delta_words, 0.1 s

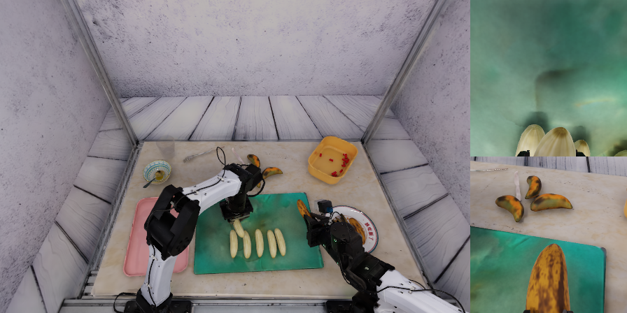R 240 742 388, -29 38 88, 95 4 30, 16. L -5 814 417, -4 100 -5, 94 5 33, 24. Camera 888, -1 75 66, 100 1 0

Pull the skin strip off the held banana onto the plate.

R right 66 down 36 near 18 tipnear 10 ccw 7 tipright 6 close 2 L left 36 up 8 near 35 tipaway 2 cw 14 tipright 2 close 1
